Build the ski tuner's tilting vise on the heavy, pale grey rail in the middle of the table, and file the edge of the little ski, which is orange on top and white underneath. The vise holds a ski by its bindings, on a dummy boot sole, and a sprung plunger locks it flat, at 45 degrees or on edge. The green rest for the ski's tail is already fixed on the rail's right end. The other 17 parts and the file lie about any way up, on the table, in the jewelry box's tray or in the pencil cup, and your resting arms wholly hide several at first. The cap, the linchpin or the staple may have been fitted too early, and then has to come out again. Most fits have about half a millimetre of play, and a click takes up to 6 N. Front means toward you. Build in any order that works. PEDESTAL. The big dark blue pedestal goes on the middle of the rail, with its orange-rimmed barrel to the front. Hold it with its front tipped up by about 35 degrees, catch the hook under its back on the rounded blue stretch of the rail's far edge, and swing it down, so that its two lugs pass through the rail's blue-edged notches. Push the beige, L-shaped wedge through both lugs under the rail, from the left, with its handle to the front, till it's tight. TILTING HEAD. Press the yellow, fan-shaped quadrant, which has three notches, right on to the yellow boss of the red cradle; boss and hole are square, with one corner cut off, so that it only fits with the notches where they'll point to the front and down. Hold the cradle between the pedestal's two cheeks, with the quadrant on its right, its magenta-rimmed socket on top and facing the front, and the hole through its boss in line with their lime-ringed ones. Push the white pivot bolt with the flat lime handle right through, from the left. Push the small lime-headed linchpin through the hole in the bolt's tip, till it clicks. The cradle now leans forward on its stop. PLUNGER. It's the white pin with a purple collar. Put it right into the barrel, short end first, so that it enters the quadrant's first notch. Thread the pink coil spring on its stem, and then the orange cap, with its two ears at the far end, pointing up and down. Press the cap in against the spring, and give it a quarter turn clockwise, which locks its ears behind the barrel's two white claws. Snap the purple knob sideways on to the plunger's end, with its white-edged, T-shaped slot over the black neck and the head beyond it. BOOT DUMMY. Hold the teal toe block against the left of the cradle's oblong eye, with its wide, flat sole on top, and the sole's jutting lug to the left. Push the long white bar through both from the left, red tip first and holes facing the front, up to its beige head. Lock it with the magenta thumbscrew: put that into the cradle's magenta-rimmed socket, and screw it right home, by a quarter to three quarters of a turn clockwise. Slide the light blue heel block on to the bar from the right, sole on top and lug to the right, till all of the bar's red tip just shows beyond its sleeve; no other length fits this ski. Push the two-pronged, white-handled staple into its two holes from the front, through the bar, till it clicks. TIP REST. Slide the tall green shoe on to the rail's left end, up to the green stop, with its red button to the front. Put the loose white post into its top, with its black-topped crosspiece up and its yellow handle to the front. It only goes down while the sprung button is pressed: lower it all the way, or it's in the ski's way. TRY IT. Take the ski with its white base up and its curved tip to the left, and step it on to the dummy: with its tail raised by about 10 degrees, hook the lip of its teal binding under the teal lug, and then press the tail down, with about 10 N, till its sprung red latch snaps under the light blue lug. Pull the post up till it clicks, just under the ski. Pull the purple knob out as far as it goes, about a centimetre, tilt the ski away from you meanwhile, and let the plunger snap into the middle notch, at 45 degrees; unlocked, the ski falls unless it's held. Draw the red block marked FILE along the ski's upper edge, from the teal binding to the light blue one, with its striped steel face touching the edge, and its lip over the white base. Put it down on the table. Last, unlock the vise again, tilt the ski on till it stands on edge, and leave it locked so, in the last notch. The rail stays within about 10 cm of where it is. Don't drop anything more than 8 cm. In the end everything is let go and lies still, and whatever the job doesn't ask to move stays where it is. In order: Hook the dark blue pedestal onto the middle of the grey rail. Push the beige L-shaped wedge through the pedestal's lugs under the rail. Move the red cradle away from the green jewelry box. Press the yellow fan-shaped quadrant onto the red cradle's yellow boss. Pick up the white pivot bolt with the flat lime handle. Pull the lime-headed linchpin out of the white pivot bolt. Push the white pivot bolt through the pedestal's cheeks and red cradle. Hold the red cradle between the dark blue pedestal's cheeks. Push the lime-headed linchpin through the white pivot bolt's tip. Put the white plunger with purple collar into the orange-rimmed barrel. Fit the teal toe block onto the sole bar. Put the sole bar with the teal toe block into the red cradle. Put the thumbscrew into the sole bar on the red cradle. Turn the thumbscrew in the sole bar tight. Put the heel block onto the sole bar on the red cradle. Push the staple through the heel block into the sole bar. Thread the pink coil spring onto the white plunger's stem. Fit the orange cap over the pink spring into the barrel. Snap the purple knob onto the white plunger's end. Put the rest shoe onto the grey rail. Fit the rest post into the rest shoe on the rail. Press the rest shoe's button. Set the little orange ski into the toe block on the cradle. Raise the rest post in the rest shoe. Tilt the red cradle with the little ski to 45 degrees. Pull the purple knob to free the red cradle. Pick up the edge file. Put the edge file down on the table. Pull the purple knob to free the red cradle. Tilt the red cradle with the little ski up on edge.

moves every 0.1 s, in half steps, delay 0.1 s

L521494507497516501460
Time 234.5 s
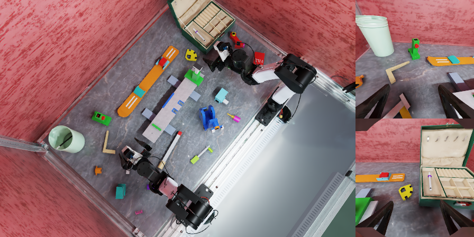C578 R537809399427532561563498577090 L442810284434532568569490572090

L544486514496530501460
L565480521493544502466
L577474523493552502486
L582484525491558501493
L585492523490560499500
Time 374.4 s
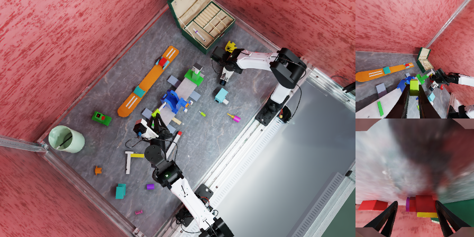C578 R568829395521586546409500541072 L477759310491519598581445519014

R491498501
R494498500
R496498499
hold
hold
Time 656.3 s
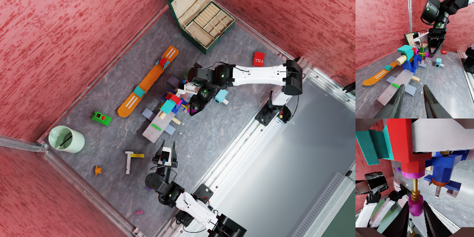C578 R514789318459572444544569557024 L490785287518514597598499482034

R493500508
R493504508
R494506506
R493504508
R493502510
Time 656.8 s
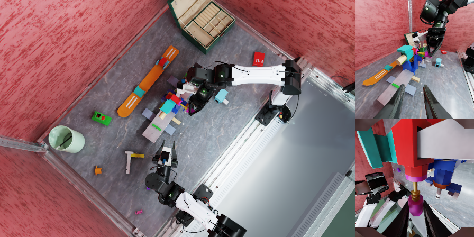C578 R513789318459572444543569558024 L490785287518514597598499482034

R493502510
R493502510
R493504510
R493504510
R493504510
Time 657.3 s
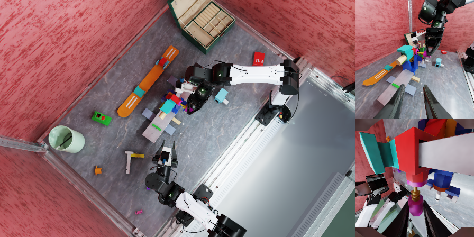C578 R511789319459572445543569558024 L490785287518514597598499482034

R493502508
R493502508
R493502508
R493502510
R493502510
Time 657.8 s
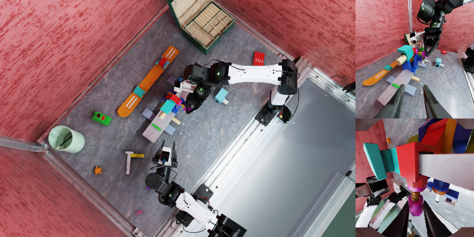C578 R510789320459573445543569559024 L490785287518514597598499482034

R493502510
R495502509
R495502509
R493502508
R494502506
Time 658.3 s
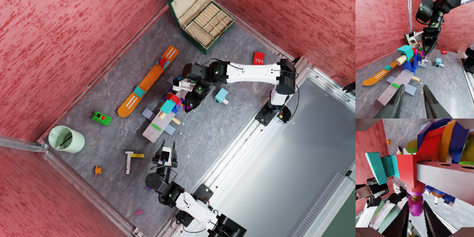C578 R508789322459573445543568559024 L490785287518514597598499482034

R492502506
R491502508
R491502508
R491502508
R491502508
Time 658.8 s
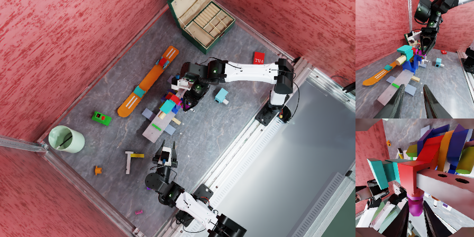C578 R507789323459573446543568559024 L490785287518514597598499482034

R491502508
R494502506
R494502506
R494504506
R494504506
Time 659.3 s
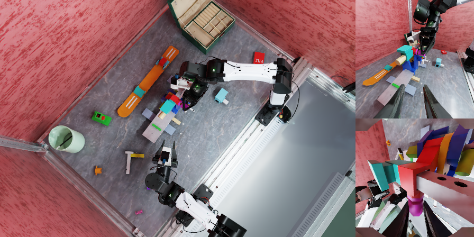C578 R507789323460573445544568559024 L490785287518514597598499482034

R494504504
R494504504
R494504504
R494504504
R494504504
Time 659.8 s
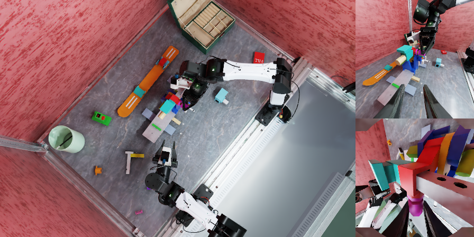C578 R507789323460572443543569558024 L490785287518514597598499482034

R494504504
R494504504
R494504504
R495502503488502511490
R495502503475502519490
R493502502465502529490
R492500499462502532490
R492500499474502521490
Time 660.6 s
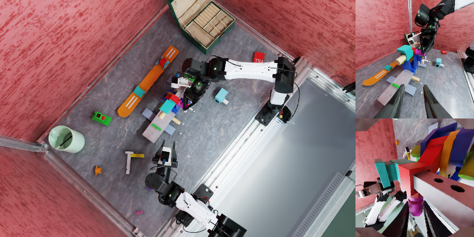C578 R507788323453557433534582546024 L490785287518514597598499482034

R492500499486502512490
R493502502496504505490
R493504502
R496504501
R495506503
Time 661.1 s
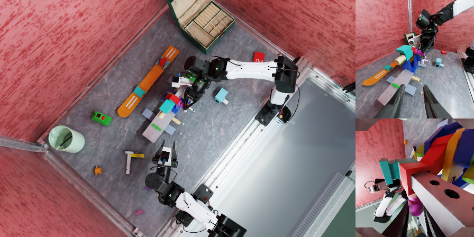C578 R506788323451550429531587539024 L490785287518514597598499482034

R495506503
R496506501
R500504500502502501514
R504502499501500498514
R504502499501500498512
R511498493
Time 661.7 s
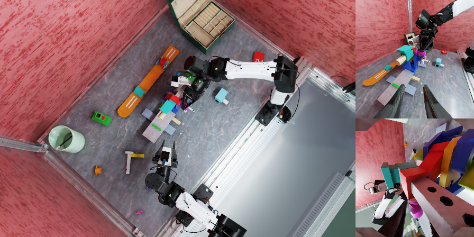C578 R505789324449550430531586539036 L490785287518514597598499482034

R511494491
R513492492
R512492489
R514492490
R511492491
R511492491
R509490492
R508490494
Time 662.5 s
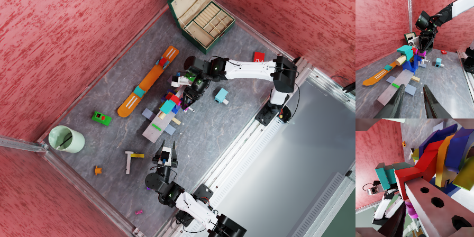C578 R506790324450551430533586539036 L490785287518514597598499482034

R506488496
R503488497
R503490497
R501494498
hold
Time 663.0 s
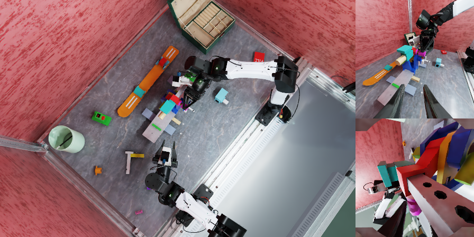C578 R506789324450551430533586539036 L490785287518514597598499482034

hold
hold
R517488520500498500505
R535474541502498501505
R533472540
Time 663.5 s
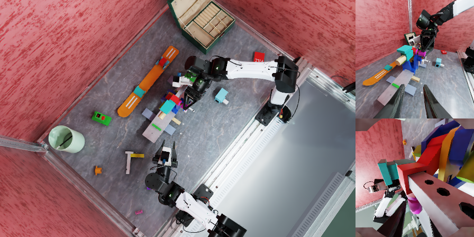C578 R508788325451551429533586539041 L490785287518514597598499482034

R548468539510498503500
R564472531516492503500
R572476530519492500500
R580478532527490500500
R584484533536488499500
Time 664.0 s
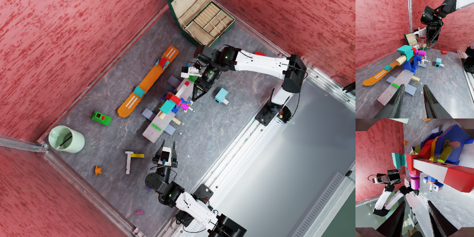C578 R518780333450554432528584547041 L490785287518514597598499482034

R572496525535488497500
R569502522541486496500
R568506524546484494500
R568506524552484494500
R563504525556482497500
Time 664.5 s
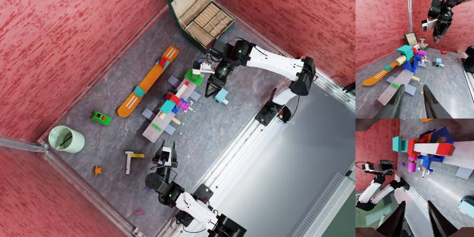C578 R531776336454567442519571568041 L490785287518514597598499482034

R559506525558482498500
R553510525558484496500
R547510524558484496500
R543510522560484496500
R539510523559484498500
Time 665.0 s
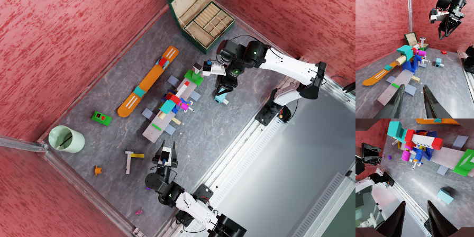C578 R540774338456582462508545589041 L490785287518514597598499482034

R534510526559486498500
R530516524558486496500
R527520526559488494500
R526526525559490494500
R521524528560490496500
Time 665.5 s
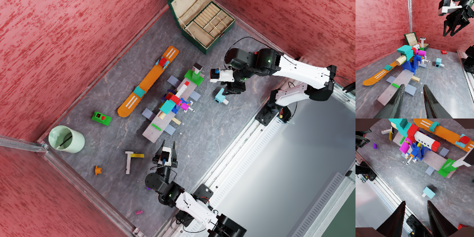C578 R546772339456589485494513599041 L490785287518514597598499482034

R514520528561492499500
R505516529561492501500
R501516530560492503500
R496514530562494503500
R493512527562494503500
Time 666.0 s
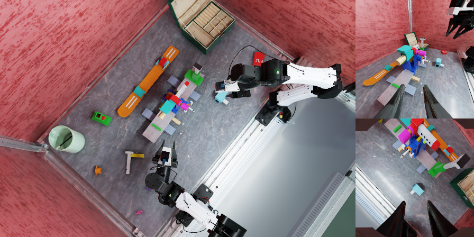C578 R549774339454588508481481596041 L490785287518514597598499482034

R489508526563494506500
R485508527563496508500
R485508527562496510500
R480504523562496510500
R479502520563496512500
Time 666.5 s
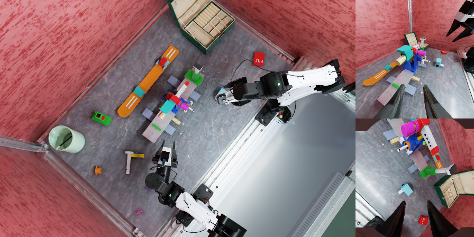C578 R549776338449580530471451582041 L490785287518514597598499482034

R474500517563494514500
R472502516563494514500
R468498515563494514500
R465496510564494516500
R461496504564494516500
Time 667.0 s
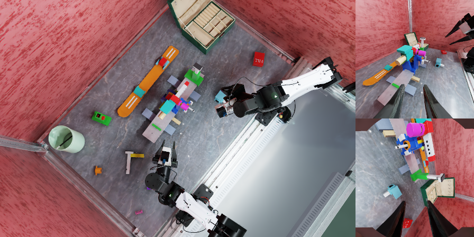C578 R545778337440565547465426557041 L490785287518514597598499482034

R458500501565494515500
R454500498564494516500
R451498495563492518500
R449498490562492518500
R444496486561492520500
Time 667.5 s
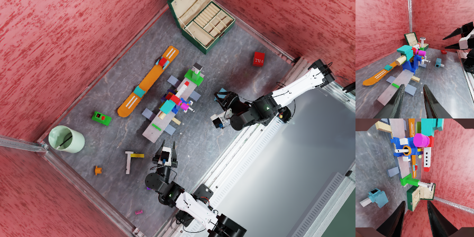C578 R538782334431543558463410524041 L490785287518514597598499482034

R438494478561492520500
R435496475559492519500
R426494470556494520500
R425490472550496522500
R438484478539498521500
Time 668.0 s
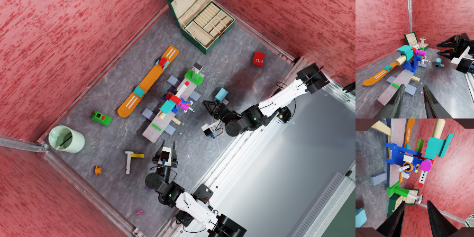C578 R524788327422520559465407485041 L490785287518514597598499482034

R450480486527502521500
R463478492519504521500
R472486497513506517500
R477494501508508513500
R482496503505508510500
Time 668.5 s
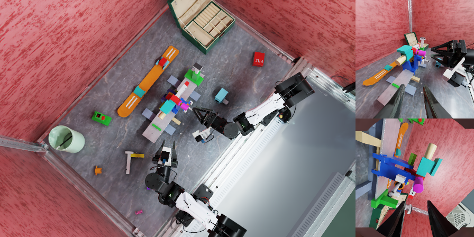C578 R516787322418506557472409469041 L490785287518514597598499482034

R482496503503508509500
R484498503503506509500
R485504501504506508500
R485506501502506507500
R487504502500506506500
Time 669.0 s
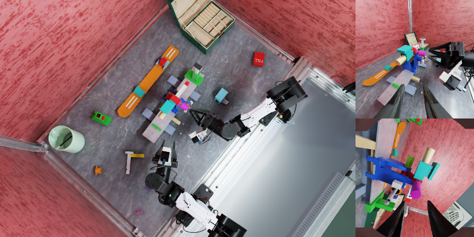C578 R512787321418502557474410465041 L490785287518514597598499482034

R491502503498506508500
R496504507498506506500
R498506508499506504500
R499508508497506503500
R499508508497506503500
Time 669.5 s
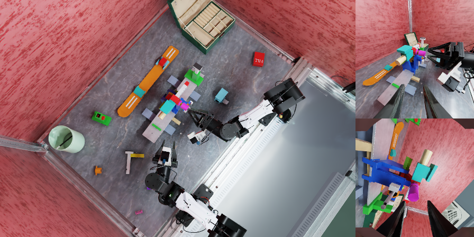C578 R511787321418500557475410465041 L489785287518514597598499482034

R499508508497506503500
R500504506497506503500
R503500505497504503500
R503498505
R503500503
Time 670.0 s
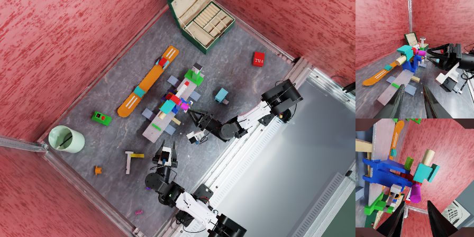C578 R511788321419500558476409466041 L489785287518514597598499482034

hold
hold
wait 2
R494502506
R486502512
R486500510
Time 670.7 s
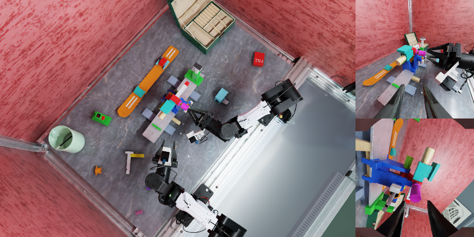C578 R511787323420500560476409467041 L489785287518514597598499482034

R481500507
R479502500
R477502501
R477504501503496497500
R477504501503496497500
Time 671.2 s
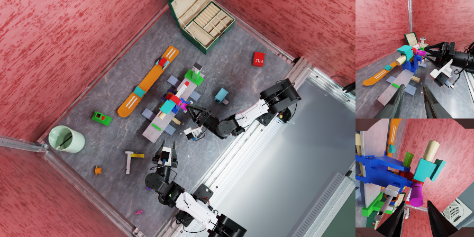C578 R509787326421499561476408468041 L489785287518514597598499482034

R477504501503494497500
R482504498503494497500
R487504496503494497500
R489504490501494496500
R490502491501494496500
